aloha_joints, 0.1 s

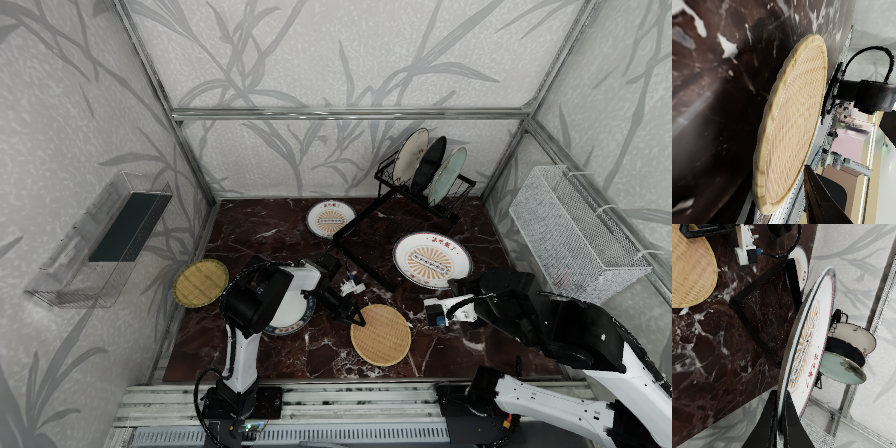R joints 53 47 73 -70 26 -67, 175 -193 318, 74 26 -62, 59 20 78, 5. L joints -34 115 61 -31 60 -8, 198 -4 34, -45 -74 -50, -22 -45 87, 34. Camera -120 65 883, 64 0 -77, -1 -100 0
[-0.591, 2.012, 1.065, -0.542, 1.043, -0.139, 0.36, 0.929, 0.821, 1.283, -1.230, 0.448, -1.163, 0.05]

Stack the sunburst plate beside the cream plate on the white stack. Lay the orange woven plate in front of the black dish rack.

[-0.518, 2.014, 1.113, -0.688, 1.031, -0.014, 0.36, 0.929, 0.821, 1.283, -1.230, 0.448, -1.163, 0.00]
